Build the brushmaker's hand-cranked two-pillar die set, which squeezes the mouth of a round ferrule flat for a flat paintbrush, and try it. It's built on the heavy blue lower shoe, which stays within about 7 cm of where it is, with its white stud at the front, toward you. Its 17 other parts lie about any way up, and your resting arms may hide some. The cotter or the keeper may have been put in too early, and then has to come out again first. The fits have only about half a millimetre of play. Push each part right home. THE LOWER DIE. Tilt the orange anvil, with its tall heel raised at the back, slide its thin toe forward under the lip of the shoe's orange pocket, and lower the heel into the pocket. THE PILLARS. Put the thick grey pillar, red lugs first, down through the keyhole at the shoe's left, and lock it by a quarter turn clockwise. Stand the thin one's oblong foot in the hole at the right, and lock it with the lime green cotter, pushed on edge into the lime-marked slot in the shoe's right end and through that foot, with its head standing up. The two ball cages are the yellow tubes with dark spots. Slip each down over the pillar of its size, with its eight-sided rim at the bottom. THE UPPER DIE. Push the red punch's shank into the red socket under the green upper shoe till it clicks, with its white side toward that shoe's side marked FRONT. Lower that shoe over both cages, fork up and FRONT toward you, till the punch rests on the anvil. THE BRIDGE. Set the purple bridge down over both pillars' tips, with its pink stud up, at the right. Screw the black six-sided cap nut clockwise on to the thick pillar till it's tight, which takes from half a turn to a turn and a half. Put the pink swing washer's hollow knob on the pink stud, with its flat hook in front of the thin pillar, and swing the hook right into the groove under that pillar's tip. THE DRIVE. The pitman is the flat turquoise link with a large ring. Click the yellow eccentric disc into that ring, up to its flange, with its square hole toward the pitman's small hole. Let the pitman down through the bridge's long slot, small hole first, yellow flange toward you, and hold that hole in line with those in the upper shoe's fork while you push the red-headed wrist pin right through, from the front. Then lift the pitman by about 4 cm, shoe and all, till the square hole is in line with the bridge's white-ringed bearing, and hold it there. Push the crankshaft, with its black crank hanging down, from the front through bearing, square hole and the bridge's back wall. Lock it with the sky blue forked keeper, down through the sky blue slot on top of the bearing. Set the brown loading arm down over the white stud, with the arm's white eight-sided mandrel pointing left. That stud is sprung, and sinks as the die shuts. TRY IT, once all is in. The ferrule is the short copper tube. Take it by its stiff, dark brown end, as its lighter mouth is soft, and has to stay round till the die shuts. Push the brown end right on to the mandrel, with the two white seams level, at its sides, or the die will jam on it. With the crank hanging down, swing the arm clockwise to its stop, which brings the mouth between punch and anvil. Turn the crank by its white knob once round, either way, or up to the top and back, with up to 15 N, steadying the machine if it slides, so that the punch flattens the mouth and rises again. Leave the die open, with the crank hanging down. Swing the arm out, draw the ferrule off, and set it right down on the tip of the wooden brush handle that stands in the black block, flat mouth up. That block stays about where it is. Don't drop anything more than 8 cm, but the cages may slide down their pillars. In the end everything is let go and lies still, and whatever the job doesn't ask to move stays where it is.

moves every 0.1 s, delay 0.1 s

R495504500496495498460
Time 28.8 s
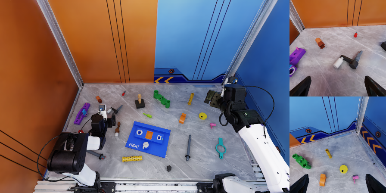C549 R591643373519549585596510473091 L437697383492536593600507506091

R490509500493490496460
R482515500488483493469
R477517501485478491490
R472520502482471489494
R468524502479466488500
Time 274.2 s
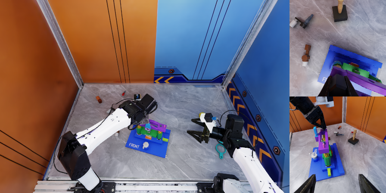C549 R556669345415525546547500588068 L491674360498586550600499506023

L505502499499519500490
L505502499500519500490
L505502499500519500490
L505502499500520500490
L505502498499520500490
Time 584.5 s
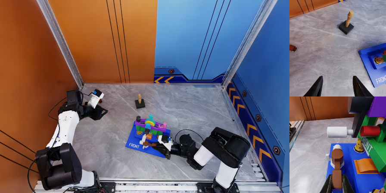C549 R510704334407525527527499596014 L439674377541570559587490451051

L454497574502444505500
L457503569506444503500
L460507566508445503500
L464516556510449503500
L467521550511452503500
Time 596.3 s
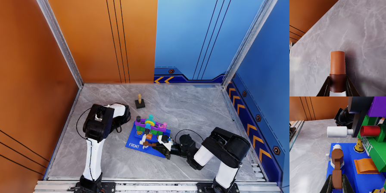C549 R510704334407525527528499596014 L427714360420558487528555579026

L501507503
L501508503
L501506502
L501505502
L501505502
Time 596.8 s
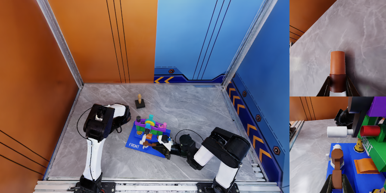C549 R510704334407525527528499596014 L428715360420558487528555579026

L501505502
L501505502
L500504501
L500503500
L500502500
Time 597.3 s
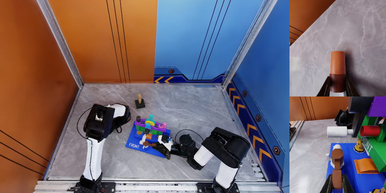C549 R510704334407525527528499596014 L428716360420559488528554579026

L500500500500500500500
hold
hold
hold
L500500500500500500514
L500500500500500500513
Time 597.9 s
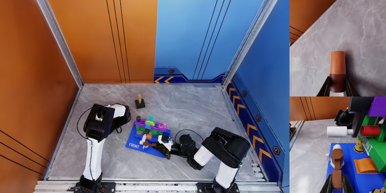C549 R510704334407525527528499596014 L427716360419558488528555579027

L500500500500500500509
L502503502
L502503502
L502503502
L501502500
L501502499500499499500
L506497500
L510492501499498499500
L517484503
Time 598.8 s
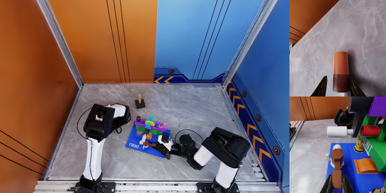C549 R510704334407525527528499596014 L427715360419557488527555579038

L521476502
L522469502498499498500
L520466503498498495500
L515465503496494484500
L510463502494490474500
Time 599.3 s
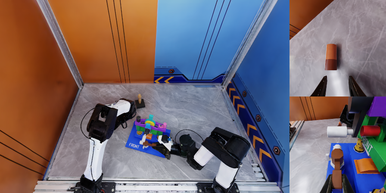C549 R510704334407525527528499596014 L437710366424564491530547583038

L500468493488487464500
L490472485484486458500
L486479477482489455500
L489485474483492453500
L495487476488495452500
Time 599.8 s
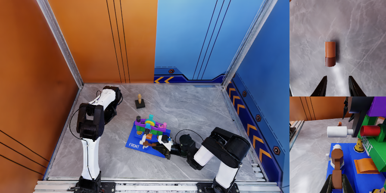C549 R510704334407525527528499596014 L433706368463589473532540586038

L498484480494495452500
L499480486501496454500
L499477490506496457500
L498476494510496462500
L498478495512496467500
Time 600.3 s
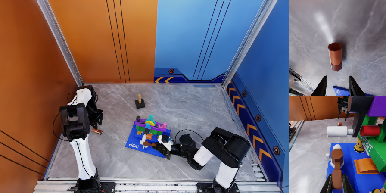C549 R510704334407525527528499596014 L426707365517594469537523590038

L498483495511497474500
L499487497512498479500
L500491497509499486500
L501494495506500491500
L502492496504501495500
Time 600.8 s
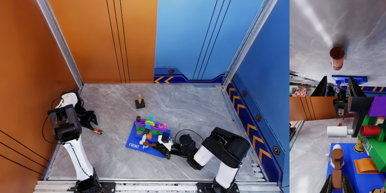C549 R510704334407525527528499596014 L422707364543588480533505594038

L503489496503501497500
L503487497503501498500
L502487496
L502486496
L502486495
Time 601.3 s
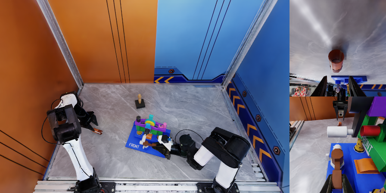C549 R510704334407525527528499596014 L422708364546587482533502594038

L502487495
L502490495
L502494495
L501499496
L501500498
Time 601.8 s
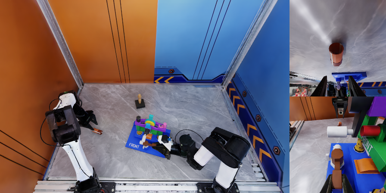C549 R510704334407525527528499596014 L422705363546587484534499594038

hold
hold
hold
hold
L502508502500500501514
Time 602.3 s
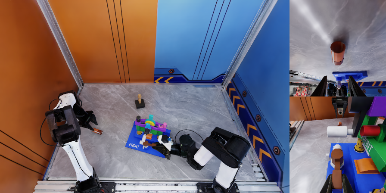C549 R510704334407525527528499596014 L423705363547587483534500594038

L504515503500501501514
L508523502500501501507
L511529501
L512530501
L511527502
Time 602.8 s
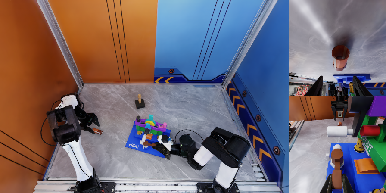C549 R510704334407525527528499596014 L424709361547586481535501594051

L509522503501499501500
L508519502
L506513503
L504510504
L501506505
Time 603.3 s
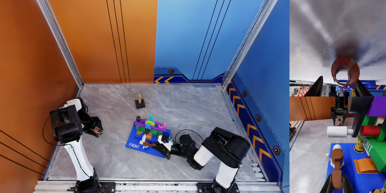C549 R510704334407525527528499596014 L428716359547586480536502593051

L501505505
L501505504
L501505504
L501504503
L501503502
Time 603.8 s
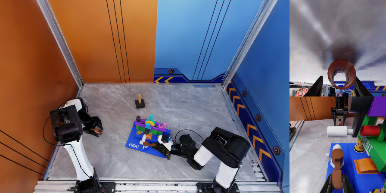C549 R510704334407525527528499596014 L428716360547586481535502594051

L501502501
hold
hold
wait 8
L500501499499500500495
L500501499499500500495
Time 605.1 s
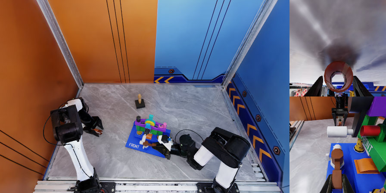C549 R510704334407525527528499596014 L429717360546587482534501594050

L500500499499500500490
L500499499500500500490
L500499500500500500490
L500499500500500500490
L500499500500500500490
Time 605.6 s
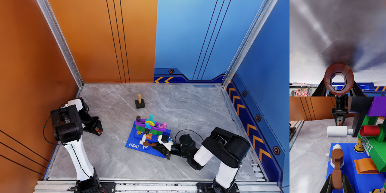C549 R510704334407525527528499596014 L429717360547587481534502594034

L500499500500500500490
L500499500500500500490
L500499500500500500490
L500499500500500500495
L500499500500500500495
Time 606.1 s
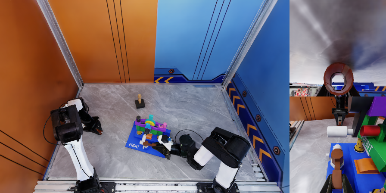C549 R510704334407525527528499596014 L429717360547587481534502594025

L500499500500500500495
L500499500500500500505
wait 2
L501491497498500499500
L502483494497500499500
L501474500499499500500
L500468508503498501500
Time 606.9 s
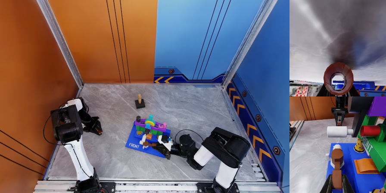C549 R510704334407525527528499596014 L429716359547586479534504594025

L514467519515495505500
L529468527526493508500
L546473525533493506500
L553479526538492503500
L552487522538492498500
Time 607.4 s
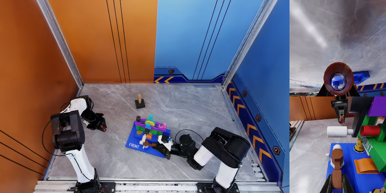C549 R510704334407525527528499596014 L440706360543590495533490594025

L551489520539492495500
L551485517539493491500
L552480514540494488500
L552477506538496484500
L553475500537497481500
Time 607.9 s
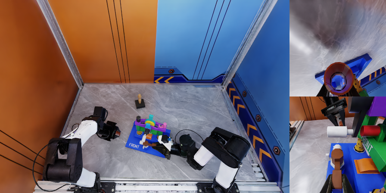C549 R510704334407525527528499596014 L462708353547584526528458586025

L549477495531498481500
L546477493527498482500
L540477500521497487500
L535478505517496491500
L528479511514497493500
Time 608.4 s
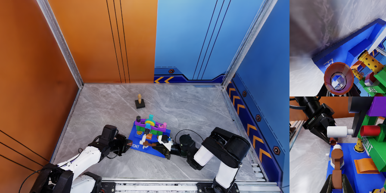C549 R510704334407525527528499596014 L480709339561570538523439575026

L522481511512498495500
L513482514511497495500
L507484515510497496500
L504484516510497496500
L504485515510498496500
